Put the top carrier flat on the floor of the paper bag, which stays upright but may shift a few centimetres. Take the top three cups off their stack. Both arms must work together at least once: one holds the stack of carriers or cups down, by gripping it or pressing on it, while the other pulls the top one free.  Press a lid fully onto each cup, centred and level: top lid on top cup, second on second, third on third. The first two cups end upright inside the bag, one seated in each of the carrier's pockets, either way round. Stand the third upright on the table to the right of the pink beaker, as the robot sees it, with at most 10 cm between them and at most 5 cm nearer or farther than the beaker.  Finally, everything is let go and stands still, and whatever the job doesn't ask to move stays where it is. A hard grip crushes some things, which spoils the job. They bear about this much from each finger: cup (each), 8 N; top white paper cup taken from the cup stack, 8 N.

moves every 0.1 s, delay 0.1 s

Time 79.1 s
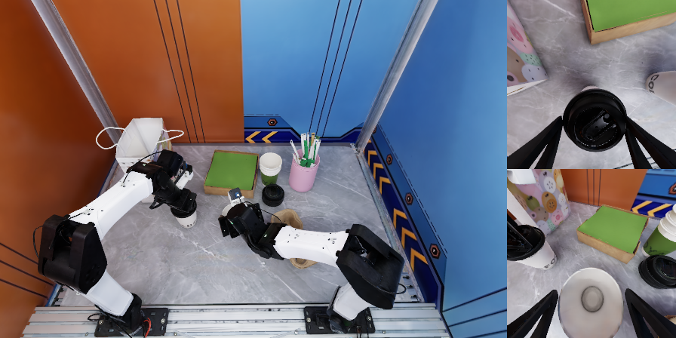C549 R484689361464555575590502543092 L438690369510596525594499467081

R502510498 L498503492497499502500
R501503500 L498504492497499502500
L498503492497499502500
L499503493497499502500
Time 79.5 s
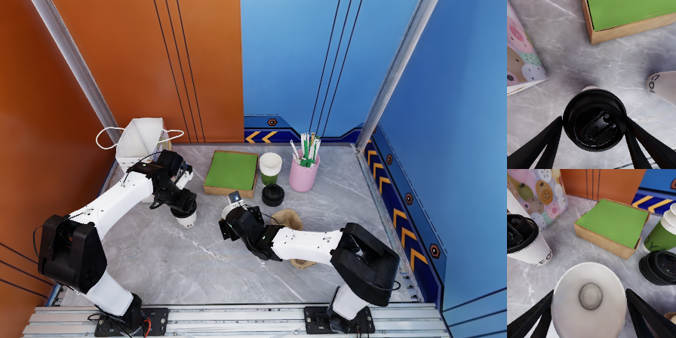C549 R484693360466557575591499542092 L438690368510596525594499467081

L499503493497499502514
L499502493497500502510
L499502494497500501505
L498501497
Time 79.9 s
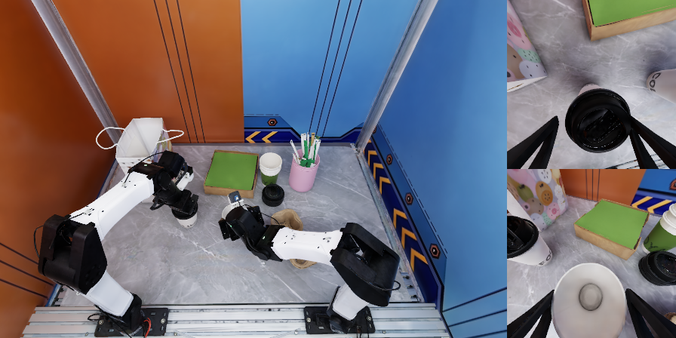C549 R484693360466557575591499542092 L438690367508597523595500468092

L498501499
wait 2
R500495500
R500490500
R500481500 L500496500
R500471500 L500492501
R499468500 L500484501
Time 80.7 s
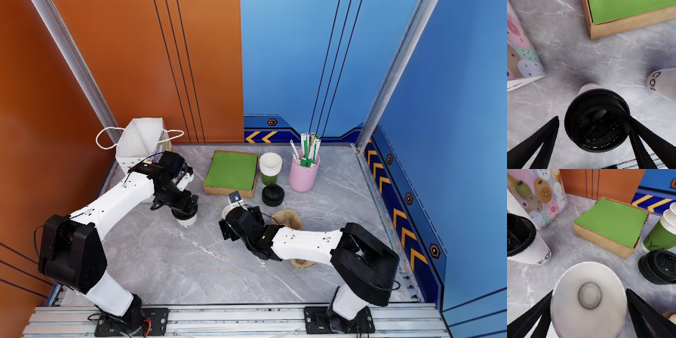C549 R484693360467558574591498542092 L438690367508597522595500468091

R500469500 L501476502
R508476509500503501500 L502476505
R516482517499506500500 L502480506503500499500
R529479535499512500500 L502487505
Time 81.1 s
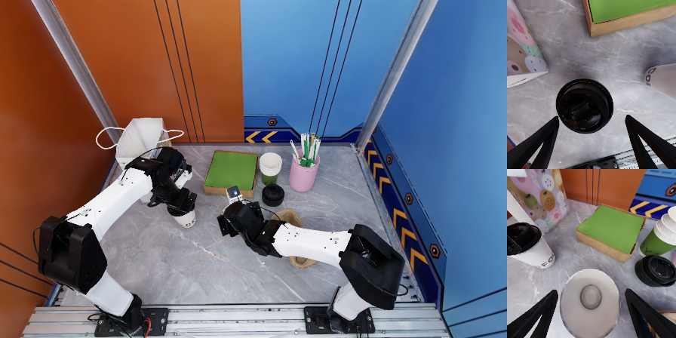C549 R484686361467557575591499541092 L437686365507598520595500468091

R541476550498517500500 L502491505
R546476558498520500500 L503491507504500499500
R546481558497520499500 L503491508504500498500
R544490554495517498500 L503491509504500498500
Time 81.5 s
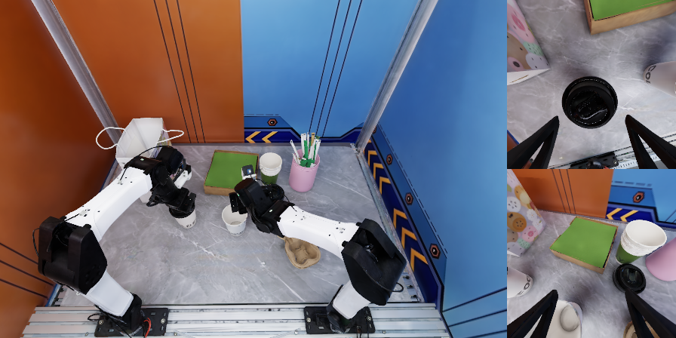C549 R496679378481556580597500523092 L437685364506598519595500468091

R542495551495515498500 L503491509504500498500
R538498549496512498500 L504493508504501498500
R532501547496508499500 L503496506503500499500
R521503536497503500500 L502498504
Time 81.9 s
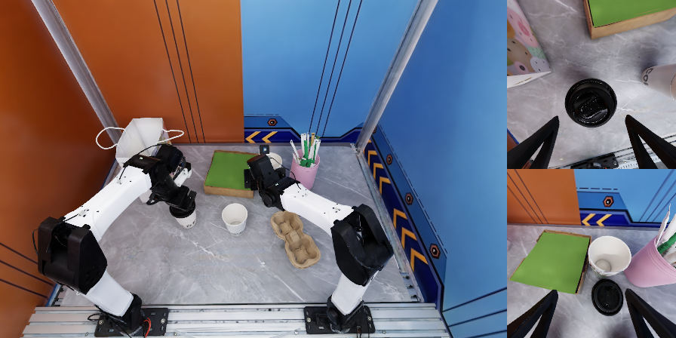C549 R510677397497559581600499504092 L437683366507598521595500468091

R512503526 L502498503
R503500512498497500500 L501498503
R497496506499496500500 L501499502
R496493503500496500500
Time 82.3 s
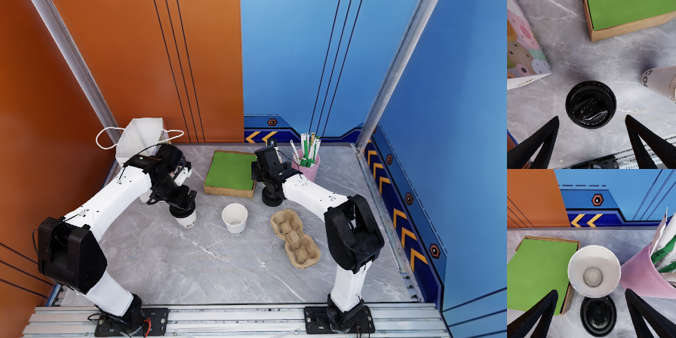C549 R516680404501561579600499499092 L438683366507597522595500468091

R497494502500496500500
R497494502500497500500
R497494502500497500500
R498494502
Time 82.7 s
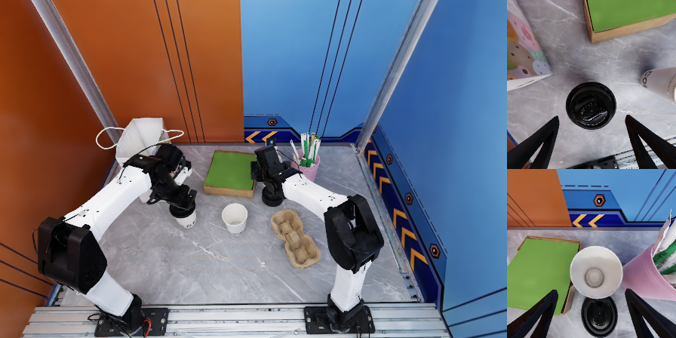C549 R515680405500561580600499501092 L438683367507597523595500468091

R500497501
hold
R502501499
hold
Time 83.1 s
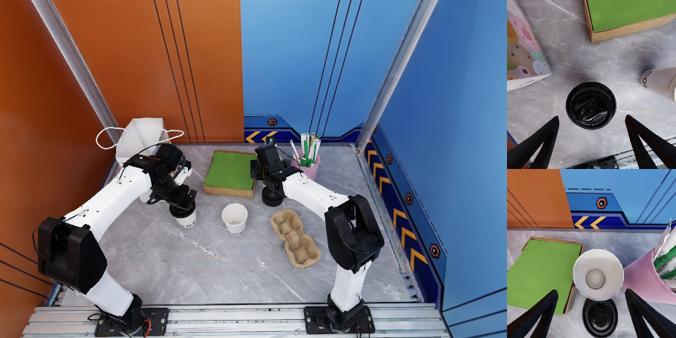C549 R514678405498561580600499503092 L438683367507597523595500468091

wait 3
R500499500501502500500 L500501500
R501499499502504500500 L500502501
R502499499504507500500 L500504503500500500495
R503499499505510500500 L501506505500500500495
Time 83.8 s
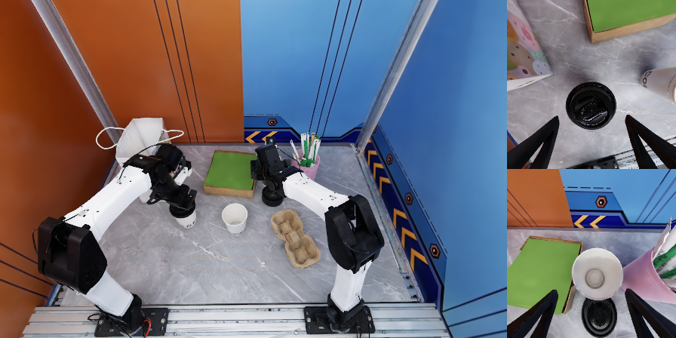C549 R515679405499561579600499502092 L438683367507597523595500468090

R503499498506512500500 L501509506499501500492
R502501497507513500500 L501512506499501500495
R503503500506511500500 L501514504
R505506502505510500500 L501515503
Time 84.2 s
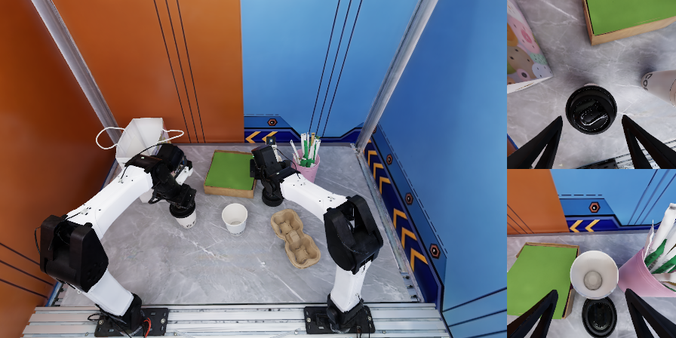C549 R515677405506557582600499494092 L438684368508597524595500468082

R506509505503508500500 L500516500
R505510507502506500500 L499515499
R503509506502504500500 L499513499
R502505506502503500500 L499510499
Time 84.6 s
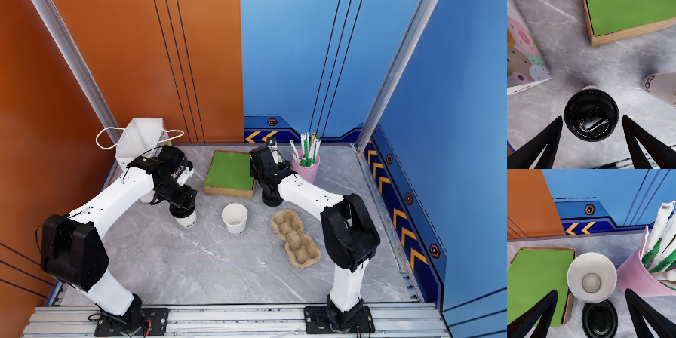C549 R516678406510555583599498489092 L438686369508597524595500468082

R501501505502503501500 L499509498
R502501504502503500500 L499509498
R502500504502503500500 L499509498497500500495
R502500504502503501500 L499508498497500500495
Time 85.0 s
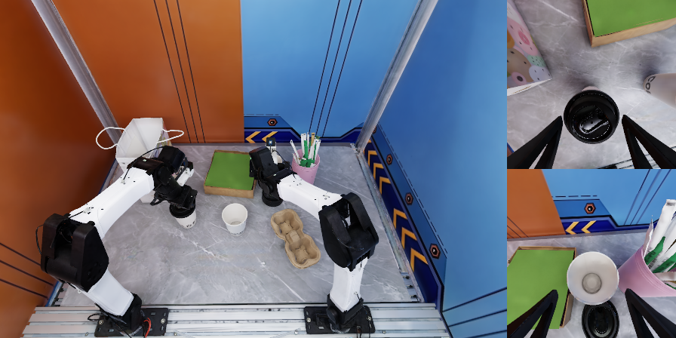C549 R516679406510555583599498489093 L438687369508597524595500468081

R502499503502503501500 L499505498498500500490
R502499503502503501500 L499502499499500500490
R502499503502503501500 L499500500500500500490
R501499503502502501500 L500500500500500500490
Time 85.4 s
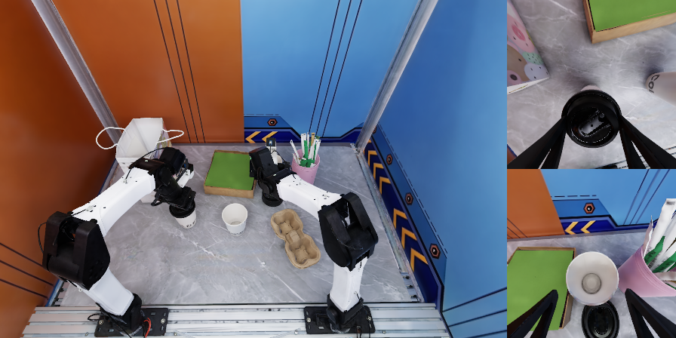C549 R516679407511555583599498488093 L438689369507597522595500468069

R501498502 L500500500500500500495
R500498501 L500500500500500500495
L500500500500500500495
L500500500500500500505
